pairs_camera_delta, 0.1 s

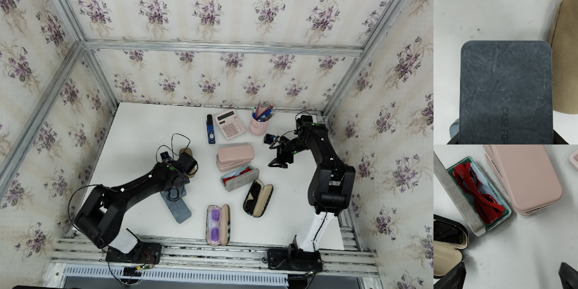R 233 50 1001, -59 36 73, 18 -82 55, 86. L -184 150 991, -20 16 97, 91 -33 24, 65. Camera 995, 1 -54 -84

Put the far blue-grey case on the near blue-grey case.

R: position x=+0 y=+0 z=+0 rotation rx=-0.1 ry=+0.0 rz=-0.1 grip=+1 | L: position x=-6 y=+5 z=-15 rotation rx=+2.1 ry=-2.8 rz=-2.9 grip=-19
